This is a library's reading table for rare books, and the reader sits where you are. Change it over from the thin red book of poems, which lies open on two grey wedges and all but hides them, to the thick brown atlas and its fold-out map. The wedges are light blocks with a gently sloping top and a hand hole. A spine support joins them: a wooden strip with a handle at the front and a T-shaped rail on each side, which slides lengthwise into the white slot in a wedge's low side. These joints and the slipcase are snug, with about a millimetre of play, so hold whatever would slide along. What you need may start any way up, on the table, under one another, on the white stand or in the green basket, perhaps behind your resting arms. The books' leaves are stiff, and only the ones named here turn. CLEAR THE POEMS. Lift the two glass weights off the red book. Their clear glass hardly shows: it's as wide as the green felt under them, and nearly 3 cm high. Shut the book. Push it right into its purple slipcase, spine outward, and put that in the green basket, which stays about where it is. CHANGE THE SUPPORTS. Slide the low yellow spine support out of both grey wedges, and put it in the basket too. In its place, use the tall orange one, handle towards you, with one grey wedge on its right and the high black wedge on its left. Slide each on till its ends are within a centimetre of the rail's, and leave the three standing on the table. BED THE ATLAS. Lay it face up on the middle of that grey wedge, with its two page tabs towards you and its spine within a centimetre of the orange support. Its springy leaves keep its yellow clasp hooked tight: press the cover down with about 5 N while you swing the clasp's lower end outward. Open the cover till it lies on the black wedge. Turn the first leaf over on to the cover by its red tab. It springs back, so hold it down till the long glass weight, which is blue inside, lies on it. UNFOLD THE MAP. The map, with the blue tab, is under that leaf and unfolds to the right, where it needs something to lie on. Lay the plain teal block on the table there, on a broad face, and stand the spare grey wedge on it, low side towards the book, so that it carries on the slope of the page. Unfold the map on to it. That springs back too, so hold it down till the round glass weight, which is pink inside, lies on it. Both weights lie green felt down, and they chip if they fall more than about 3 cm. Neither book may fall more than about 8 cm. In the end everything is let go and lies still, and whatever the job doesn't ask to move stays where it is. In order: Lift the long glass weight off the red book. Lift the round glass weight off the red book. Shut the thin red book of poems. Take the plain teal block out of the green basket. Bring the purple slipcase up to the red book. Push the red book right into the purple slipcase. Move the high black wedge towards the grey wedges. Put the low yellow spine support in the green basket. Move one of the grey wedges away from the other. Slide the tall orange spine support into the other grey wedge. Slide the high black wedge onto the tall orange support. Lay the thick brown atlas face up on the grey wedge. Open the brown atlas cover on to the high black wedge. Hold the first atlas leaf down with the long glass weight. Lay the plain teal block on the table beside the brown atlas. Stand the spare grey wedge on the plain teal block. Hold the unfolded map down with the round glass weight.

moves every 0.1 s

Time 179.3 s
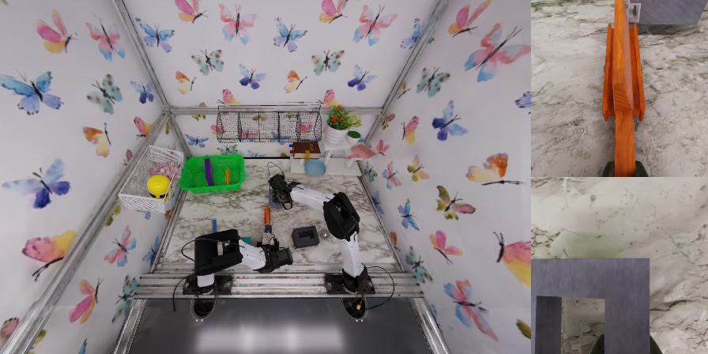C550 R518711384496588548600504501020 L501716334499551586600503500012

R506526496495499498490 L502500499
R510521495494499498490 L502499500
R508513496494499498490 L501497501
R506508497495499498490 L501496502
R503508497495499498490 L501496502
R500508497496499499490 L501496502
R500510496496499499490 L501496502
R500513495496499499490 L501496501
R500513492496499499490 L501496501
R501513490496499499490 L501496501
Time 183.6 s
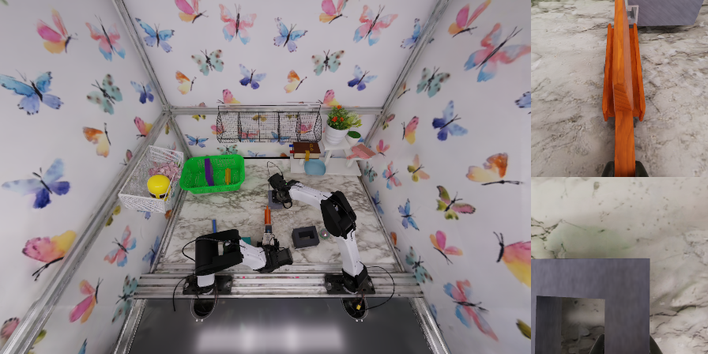C550 R518713385495591542600504505020 L502717334499552585600503499012

R504508509501503499490 L500497501
R503508509 L500497501
R503507508 L500497501
R503507508 L500497501
R503505508
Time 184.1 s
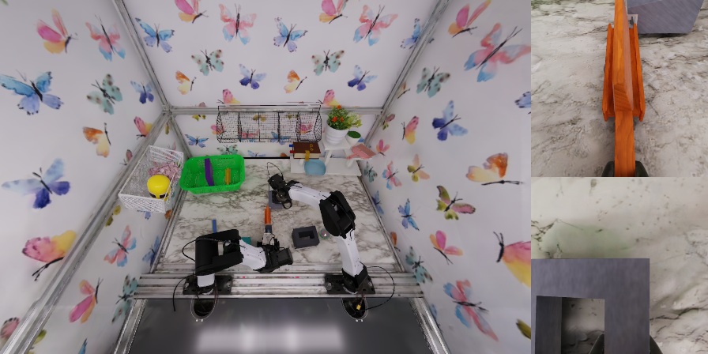C550 R518715385496591542600503504020 L502716334499551586600502500012

R502502507
R501498505
R501496505 L499502499
R501496504 L499502498
R501497503 L500503498
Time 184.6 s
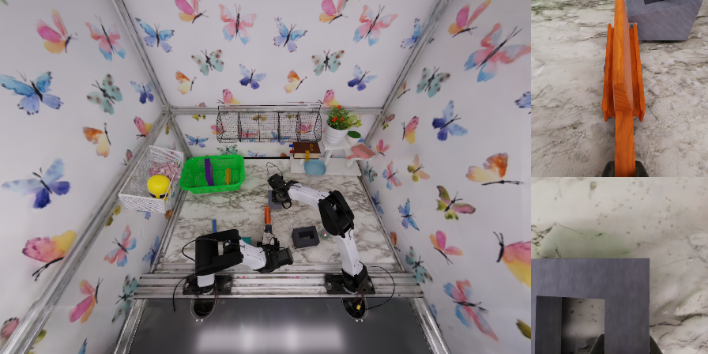C550 R518716386496591542600503504020 L502715334499549587600502501012

R501498502 L500503498
L499503499
L499503499
L500503498
L500503498
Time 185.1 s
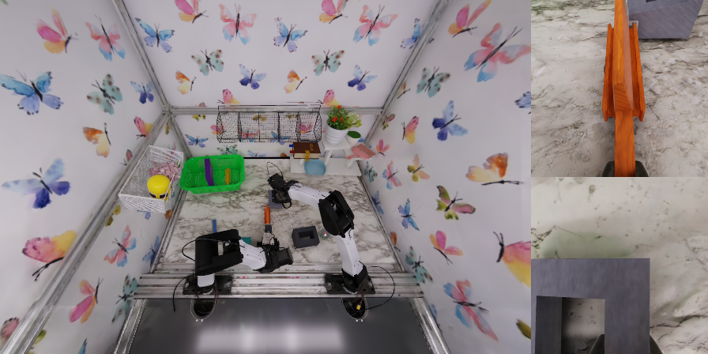C550 R518715386496590543600503503020 L502715334498549587600502501012

L500502499
L500502499
hold
hold
hold
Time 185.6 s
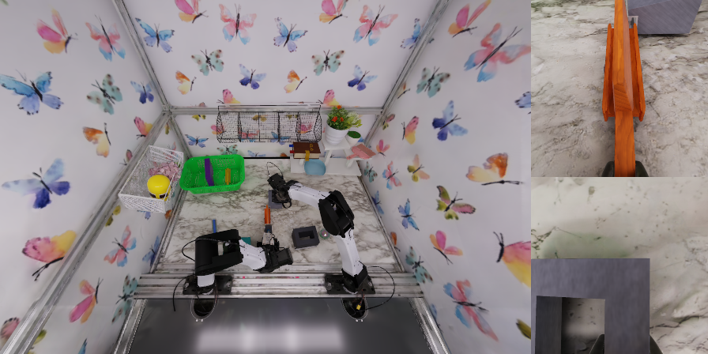C550 R518715386496590543600503503020 L502716334499551586600503500012

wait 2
R500501497501500501490
R500502495
R501503494
R502501494
R501500493
R500501491
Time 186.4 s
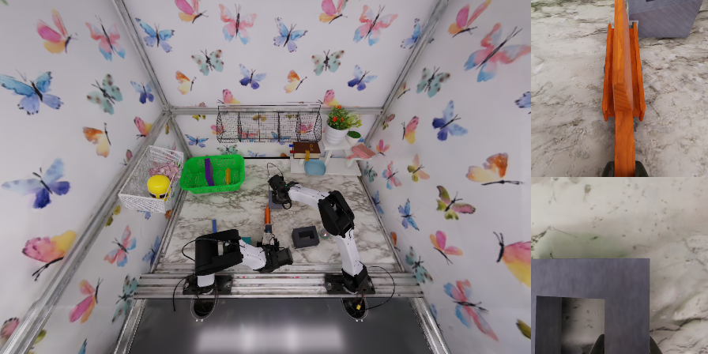C550 R518717386496590544600503502020 L502716334499551586600503500012

R499498489499499500490
R498497488
R499496487497499499490
R500495486497499499490
R501493488498498500490
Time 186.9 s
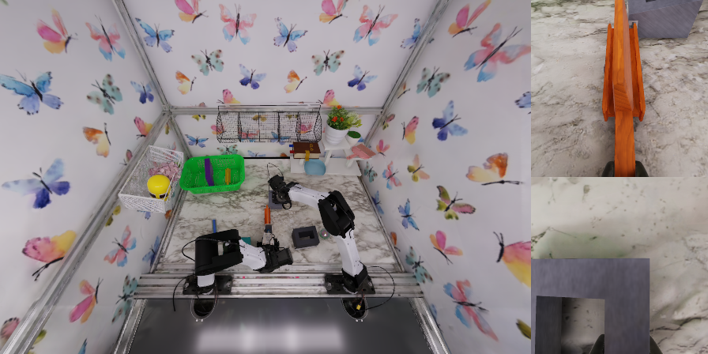C550 R518717386496589545600504501020 L502716334499551586600503500012

R501491490
R503492490499498501490
R504494491
R504496491
R501498493
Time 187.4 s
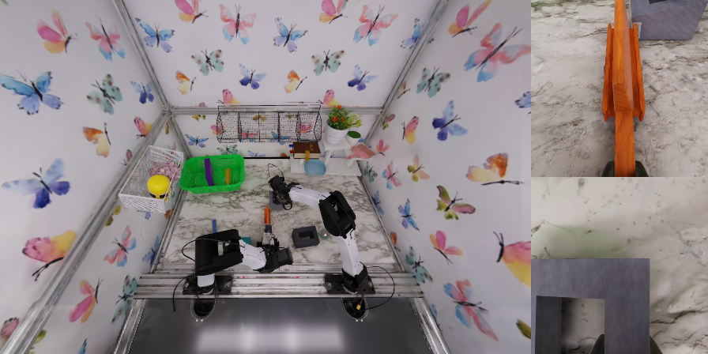C550 R519717385497590544600503501020 L502716334499551586600503500012

R498499491
R497500490498498500490
R494499489
R494498490
R495497489
R496496488
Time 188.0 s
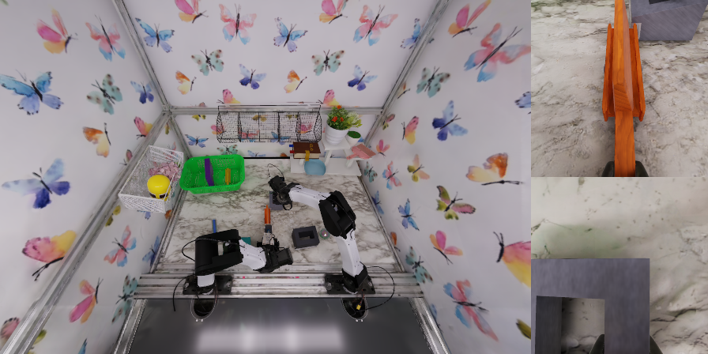C550 R519717385497590544600503501020 L502716334499551586600503500012

R498495489
R499495490500498501490
R499496489
R499497489
R499497486
R498497483
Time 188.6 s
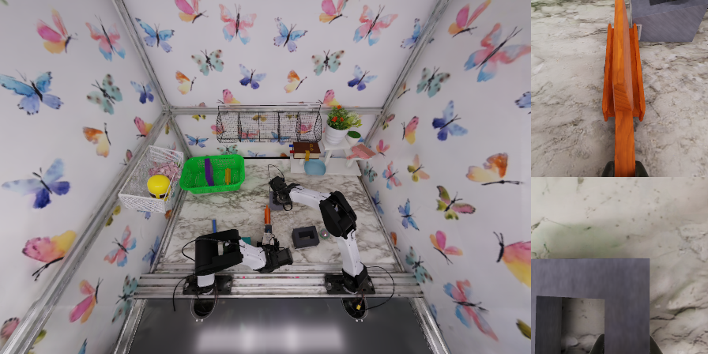C550 R519717384496589545600503501020 L502716334499551586600503500012

R499497483
R498496482498497500490
R497495479497497500490
R496495480497496500490
R496495480497496500490
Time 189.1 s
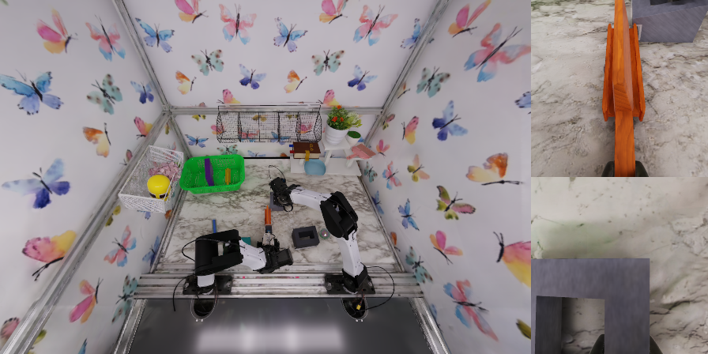C550 R520717384497589546600504499020 L502716334499551586600503500012

R495495481497495500490
R495495481497495500490
R494495482497495500490
R494495482497495500490
R494495483497495500490
